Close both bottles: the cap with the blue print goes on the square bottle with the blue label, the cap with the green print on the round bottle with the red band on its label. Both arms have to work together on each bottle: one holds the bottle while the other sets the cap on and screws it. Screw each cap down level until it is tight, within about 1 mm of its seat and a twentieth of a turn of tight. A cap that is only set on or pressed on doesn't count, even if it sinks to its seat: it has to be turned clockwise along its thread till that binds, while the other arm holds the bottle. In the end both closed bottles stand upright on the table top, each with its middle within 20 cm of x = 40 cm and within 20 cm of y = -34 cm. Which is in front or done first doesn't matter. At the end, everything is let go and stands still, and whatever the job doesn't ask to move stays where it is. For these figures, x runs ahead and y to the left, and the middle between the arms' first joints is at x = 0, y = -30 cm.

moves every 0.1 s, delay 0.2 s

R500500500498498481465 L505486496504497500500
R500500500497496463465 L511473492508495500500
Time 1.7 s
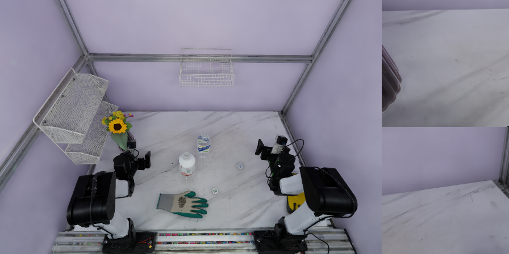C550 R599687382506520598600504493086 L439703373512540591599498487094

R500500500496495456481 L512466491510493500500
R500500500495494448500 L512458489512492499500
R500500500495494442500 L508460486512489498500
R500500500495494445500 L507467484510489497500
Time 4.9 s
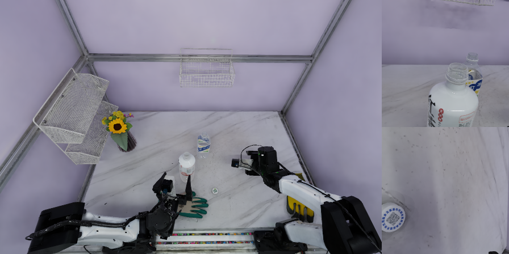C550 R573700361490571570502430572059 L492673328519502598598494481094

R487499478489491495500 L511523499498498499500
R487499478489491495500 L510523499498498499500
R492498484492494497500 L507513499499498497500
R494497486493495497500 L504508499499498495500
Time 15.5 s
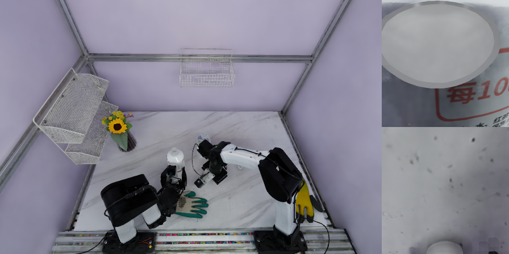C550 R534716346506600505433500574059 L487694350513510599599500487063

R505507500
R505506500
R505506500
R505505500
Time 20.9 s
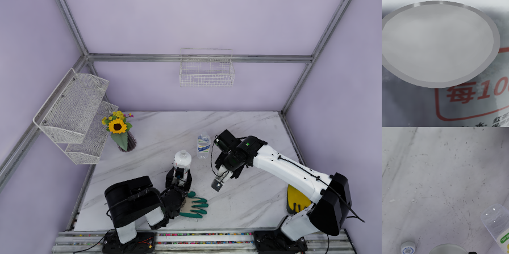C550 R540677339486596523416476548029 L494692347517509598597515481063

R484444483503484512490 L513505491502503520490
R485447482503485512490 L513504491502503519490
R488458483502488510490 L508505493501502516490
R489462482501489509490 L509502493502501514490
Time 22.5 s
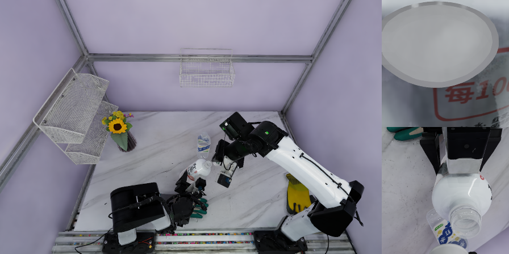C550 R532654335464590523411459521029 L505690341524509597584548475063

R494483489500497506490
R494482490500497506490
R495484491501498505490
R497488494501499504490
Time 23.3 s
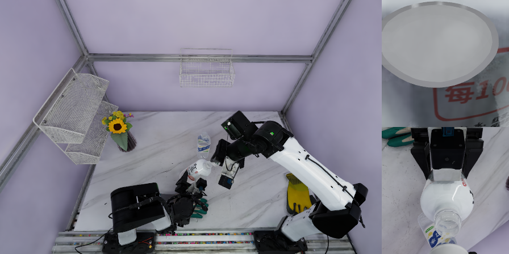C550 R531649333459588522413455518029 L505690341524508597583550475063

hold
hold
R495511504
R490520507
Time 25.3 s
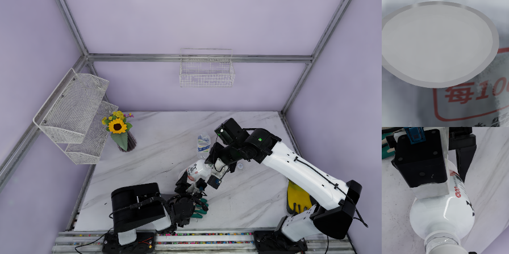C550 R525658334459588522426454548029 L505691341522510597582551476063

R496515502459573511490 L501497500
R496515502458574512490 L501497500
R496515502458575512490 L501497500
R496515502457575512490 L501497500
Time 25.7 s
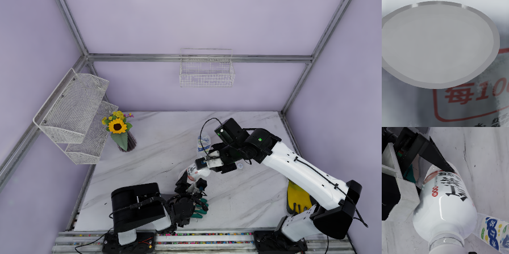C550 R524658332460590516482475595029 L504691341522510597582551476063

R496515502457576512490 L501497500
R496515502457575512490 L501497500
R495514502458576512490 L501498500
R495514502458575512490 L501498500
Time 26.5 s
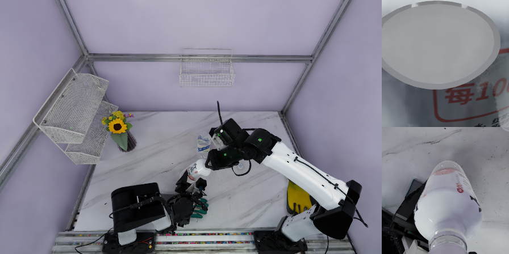C550 R521656333452588508587546520029 L505690341524508597584549475063

R498508503472550507490 L498503500
R498508503469555508490 L498503500
R498508504468558508490 L498503500
R498508504468559509490 L498503500
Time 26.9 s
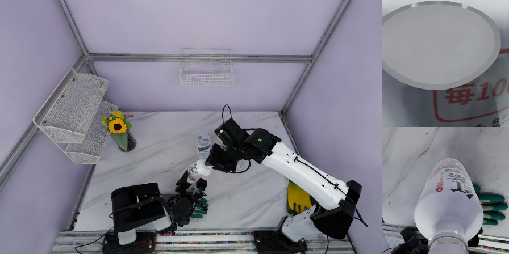C550 R521655335449585509580551467029 L506690341525508597583549475063

R498508504467560509490 L498503500
R498508504476544506490 L498503501
R498508504485527503490 L498503501
R498508504492514500490 L497502501
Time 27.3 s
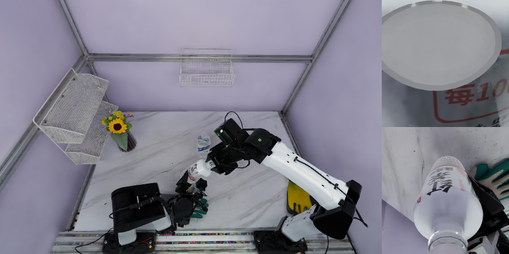C550 R522656336446583512543540419029 L506690340525508596583549474063

R498508504496507499490 L497502501
R498507504498503498490 L498502501
R498507504 L498502501
R499506503
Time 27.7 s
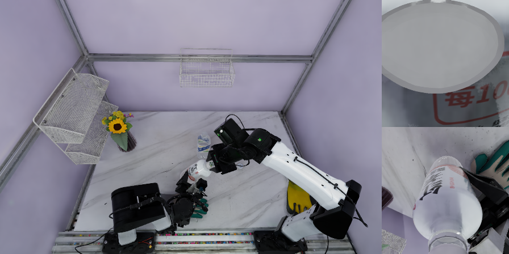C550 R522656336447583514533535412029 L506690340524508597583550475063

R499503503
R500501502
L501498499
L502498500
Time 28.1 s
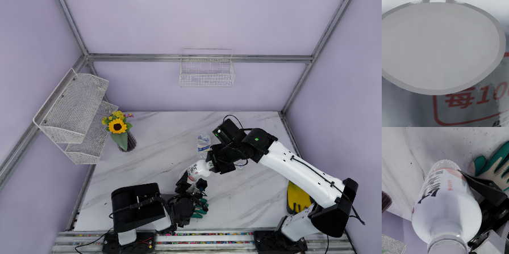C550 R522658337448584513533534412029 L505691340523509597582551476063

L502498500
L501498500
L501498499
L501498499
R500499500501500500530
R501498500500500500530
R510480497500500500526
R520462494
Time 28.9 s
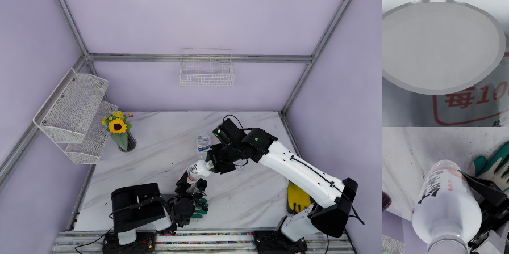C550 R522658337448584513533534412058 L505691340523509597582551475063

R519466492
R517483492
R513502490496500497500
R510504491497500497500
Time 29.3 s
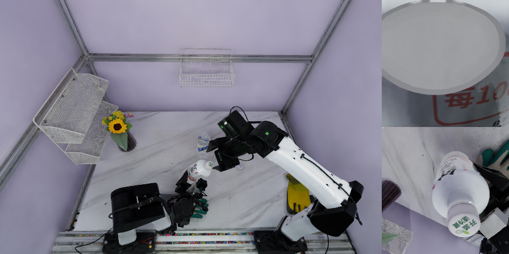C550 R524647337446583515533538413058 L505690340524509597583551475063

R508502494
R507501494
R506501495
R505500497
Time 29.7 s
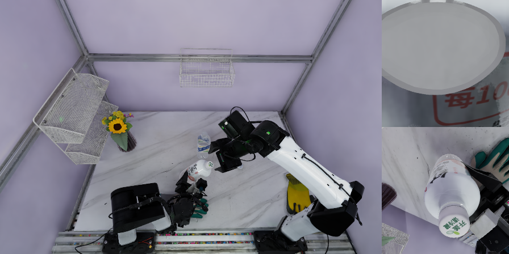C550 R525648336448584513534535413058 L505690340524509597583550475063

R504499498
R502498499
hold
hold
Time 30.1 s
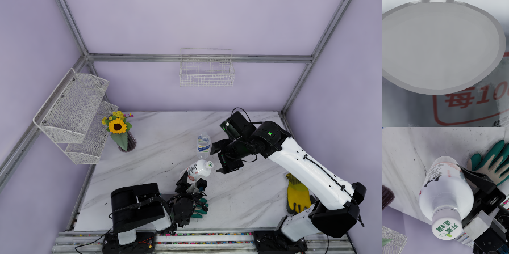C550 R526648335448584513534534412058 L505690340524509597583550475063

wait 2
R499501501511479497500
R499501501522459493500
R499500501531441490500
R498498501536432489500
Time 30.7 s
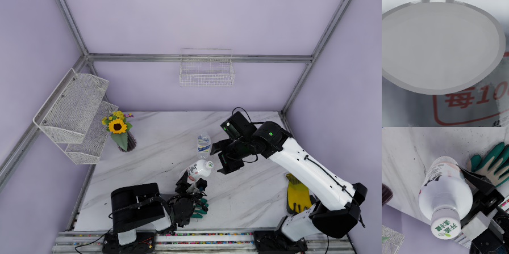C550 R526648335449585511552541425058 L505690340524509597583550475063

R498497501538427488500
R498497501540425488500
R498497501540424488500
R498497502541423488500
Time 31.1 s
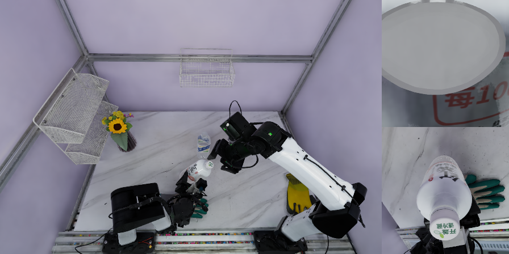C550 R526648333452587507585548481058 L505690340524509597583550475063

R498497502541423488500
R498497502541423488500
R494505503530444492500
R492511504519465495500
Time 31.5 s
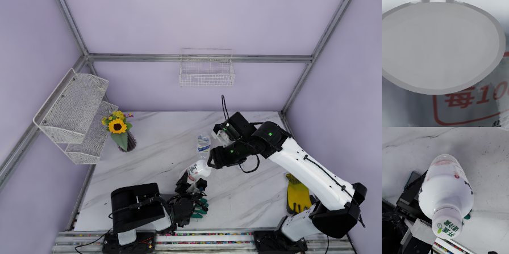C550 R526649331458590506575531559058 L505690340524509597583550475063

R489514506510482498500
R487510507507491501500
R486507509506495503500
R487507509504497503500
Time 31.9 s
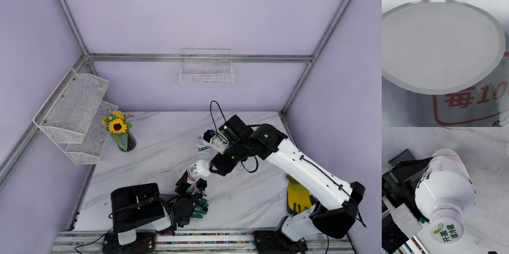C550 R526654330462592506557519580058 L505690340524509597583550475063

R488504507504498503500
R488502507503499503500
R488504506503499502500
R487505506503499502500
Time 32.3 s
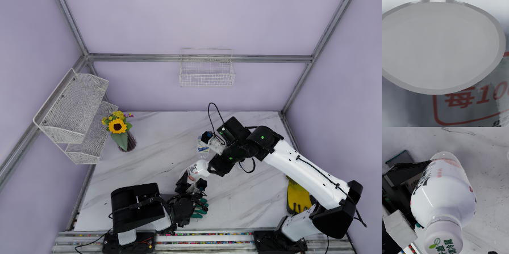C550 R525657331461592507555518581058 L505690340524509597583550475063

R488506505502499502500
R489504505
R490502505
R491501504
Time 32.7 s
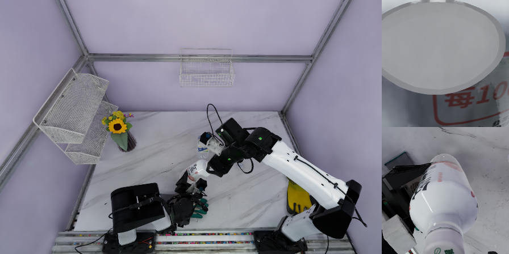C550 R524658332461592507555517582058 L505690340524509597583550475063

R491502504
R491502504
R493502503
R495502502
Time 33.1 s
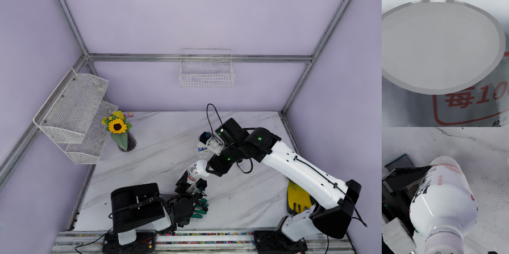C550 R523658332459591508554517582058 L505690340524509597583550475063

R497502502
hold
hold
hold
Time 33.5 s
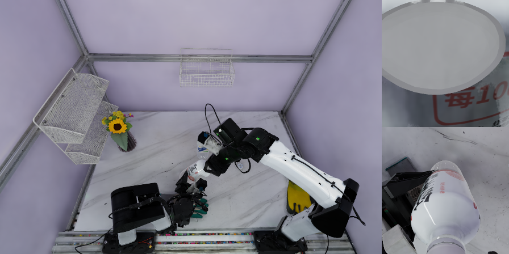C550 R522658333459591508554517582058 L505690340524509597583550475063

R500500499500500500493
R501500499500500500493
R501500499500500500486
R501500500500500500486
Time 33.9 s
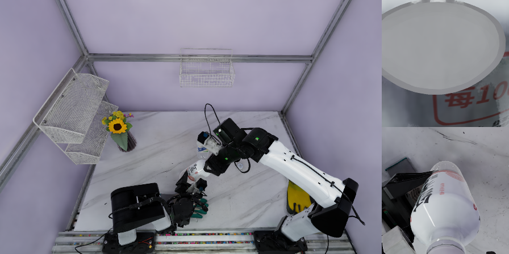C550 R522658333459591508554517582052 L505690340524509597583550475063

R501499500500500500486
R501499500500500500486
R501499500500500500486
R501499500500501500486
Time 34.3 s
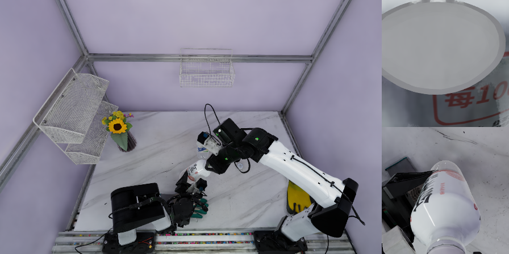C550 R522658332459591508554517583031 L505690340524509597583550475063

R501499501500501500486
R501499501501501500493
R501499501501500500493
R501499500500500500493
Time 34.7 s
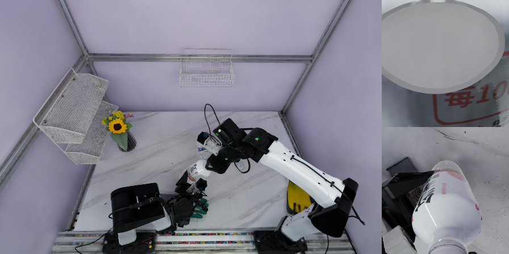C550 R522658332459591508554517582029 L505690340524509597583550475063

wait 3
R500500500
R499501500
R499501500489521503490
R499501500478542507490
R500501501469559510490
R500501500464568512490
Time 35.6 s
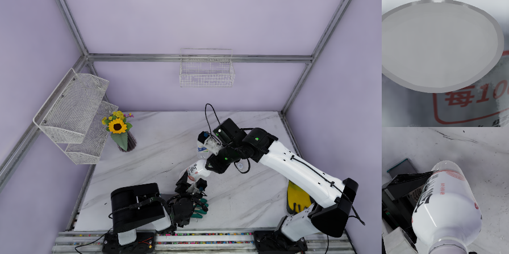C550 R521658333458590507564524573030 L505690340524509597583550475063

R499501500462572513490
R499501500461575513490
R499501500460576513490
R499501500460576514490
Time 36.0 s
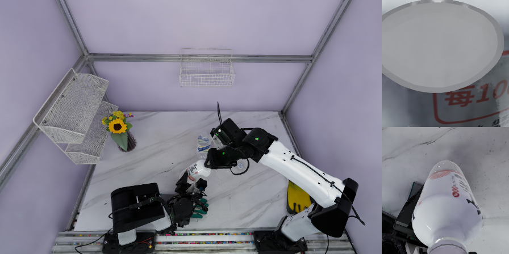C550 R521657334453588506588547508030 L505690340524509597583550475063

R499501500460577514490
R497499501457583516490 L498499502
R497499501466565513490 L498498502
R496499501474550511490 L497498502
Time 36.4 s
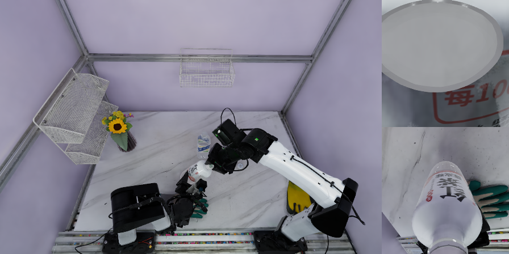C550 R521658336451587510570546445030 L506691340527509596583549472063

R495499501481536509490 L497498502501497501490
R495499501488522507490 L497499502
R495499501491515506490 L498499502
R495499501493512505490 L498499501
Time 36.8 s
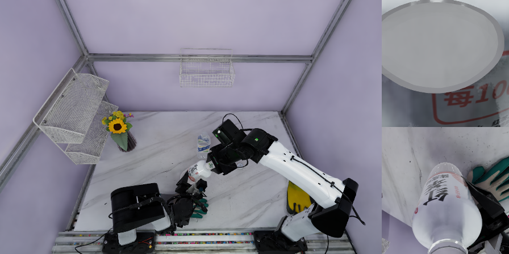C550 R522658337450586513545538419029 L506691340526509596583549473063

R495499501493512505490 L498499501
R495499501493511505490 L498499501
R495499501494511505490 L498499502
R496499501494510504490 L499499501
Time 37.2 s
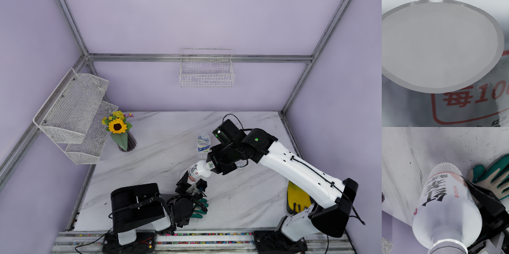C550 R522658337450586513543537418029 L506691340526509596583550473063

R496499501494510504490
R497499500494510504490
R497499500494510503490
R498500500494510503490
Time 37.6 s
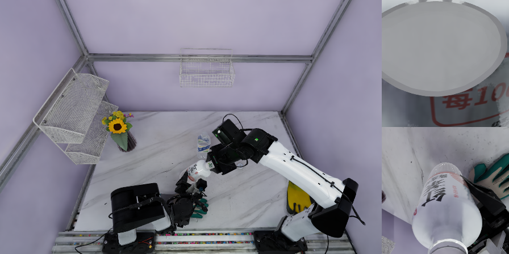C550 R522658337449585513542538418029 L505690340524509597583550475063

R498500499494510503490
R498500499494510503490
R499500499494510502490 L502501500
R500499499494510502530 L502501500
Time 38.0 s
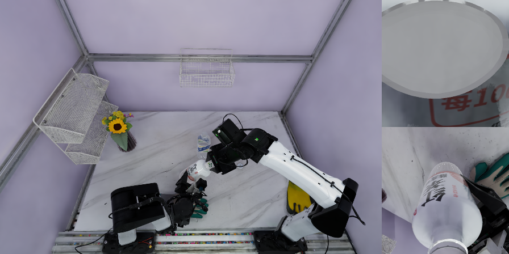C550 R522658337448585513542538418029 L505690340523509597583550476063

R500498499494510502530 L502501500
R513481496497506499520 L503503498499503500490
R527466493500502495500 L503506497498505501490
R529470494502500493500 L503506497498505501490
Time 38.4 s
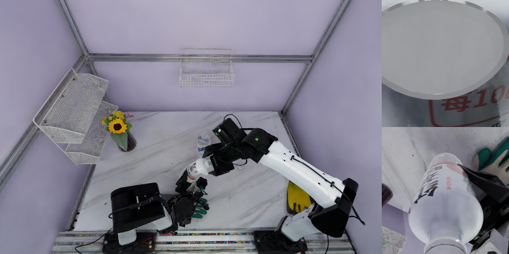C550 R520656337443581511531534411058 L505689341520507598584550479063

R526485493503498491500 L502506497498505502490
R523505491501496488500 L502506497498504501490
R521508492502496488500 L501504498
R519506494503496489500
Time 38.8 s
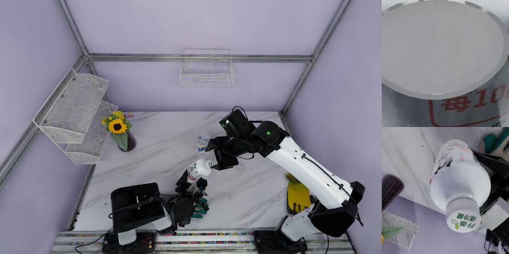C550 R522647337441579513527534410058 L505690341523508597583551476063

R518505496504496490500
R516504496505495491500
R513502498505495493500 L499497500
R510500499505494495500 L499497500
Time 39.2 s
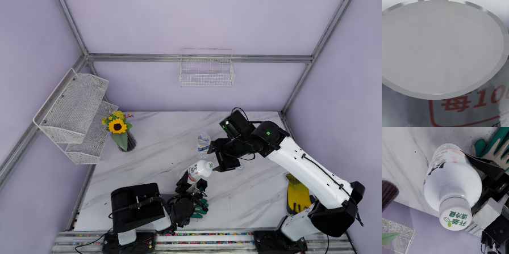C550 R524648336444582511527531409058 L506691340525510596582551474063

R506498499505494497500 L499498500
R503496499506493498500
R500496500505493499500
R499497501505493500500
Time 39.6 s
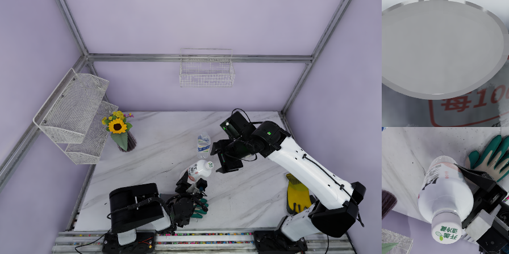C550 R527649336448585513527530409058 L505690340525509596583550474063

R498499501503493500500
R498501500503494500500
R498501500502496500500
R498501500
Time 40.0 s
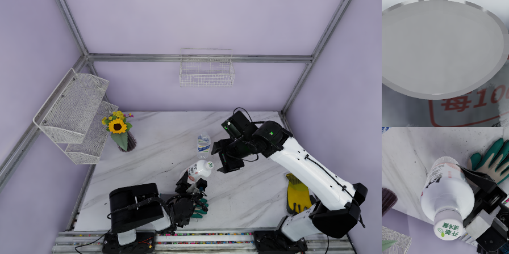C550 R527648336448584513531533411058 L505690340525509596583550474063

hold
hold
hold
hold
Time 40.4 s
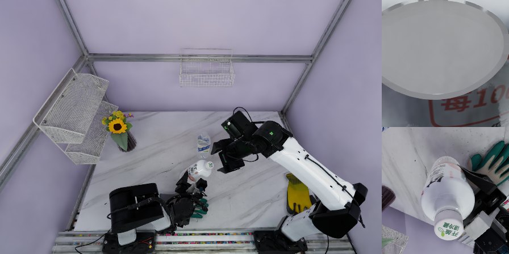C550 R527648336448584513533535412058 L505690340525509596583550474063

hold
hold
hold
hold
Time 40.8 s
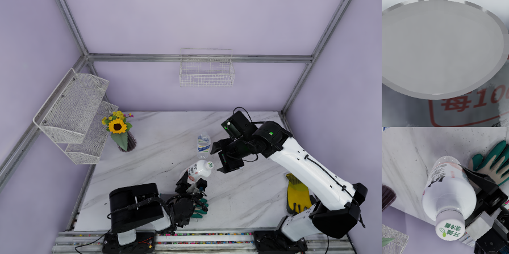C550 R527648336448584513533535412058 L505690340525509596583550474063

hold
R500500499510480496500 L495500510500500498490
R500500500521459492500 L489500520499500495490
R500500500531441489500 L484500528498500493490
R500500500536431488500 L485499529498501490490
R500500500538427487500 L488498528498504489490
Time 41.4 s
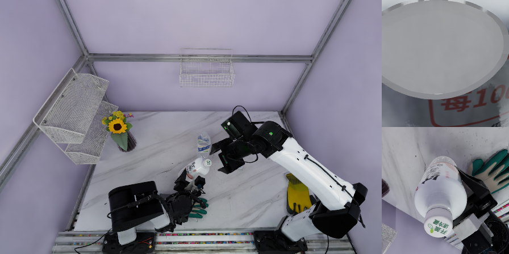C550 R526648335448585511556544430058 L501691345521510597584549476063

R500500500540424486500 L489497527498505488490
R500500499540423486500 L489497527498505488490
R500500500541423486500 L490497526498505487490
R500500500541423486500 L491497527498506487490
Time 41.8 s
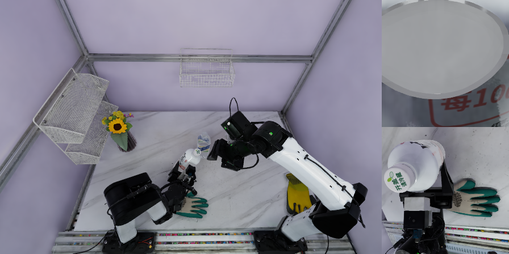C550 R525648333452587507588548500058 L494692355520512597588541477063

R500500500541422486500 L491497528498506487490
R500499500541422486500 L493498530498506488490
R500499500541422486500 L497498532498506488490
R507511507530438487500 L500501534498507489490
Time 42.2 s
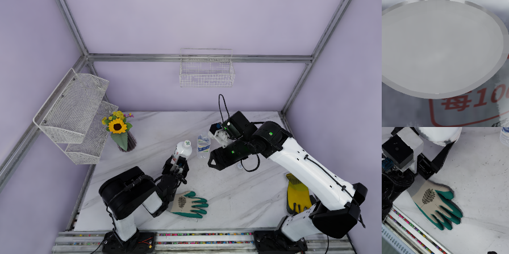C550 R526649331458590508564523573058 L487693364521512597592531476063

R514522514519455487500 L501505533497508490490
R514523514510472490500 L503508524496507493490
R515526516505479491500 L505507523496508494490
R515531517502480490500 L506507525496508494490
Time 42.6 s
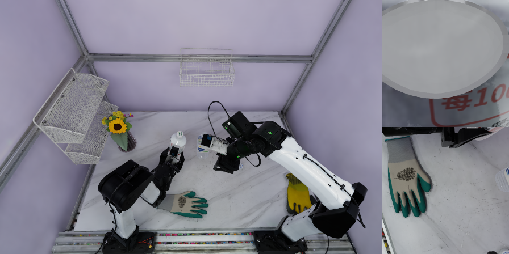C550 R532654334465593511519496598058 L484692375525511596594520473063

R512531515500484491500 L505508524497507495490
R514534516499483491500 L504509526496507495490
R516535516499482492500 L506509527496509495490
R515530515499485493500 L507507525497508495490
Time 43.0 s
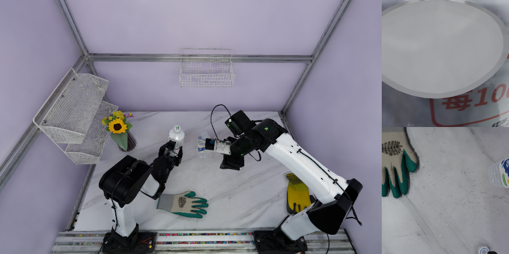C550 R537661338472596509506493600058 L483693381530511595594515469063

R516532516499484493500 L507508527497509495490
R517534516499483492500 L508510527496510496490
R516531514499485493500 L507509524496509496490
R519534516499484492500 L506510525496509496490
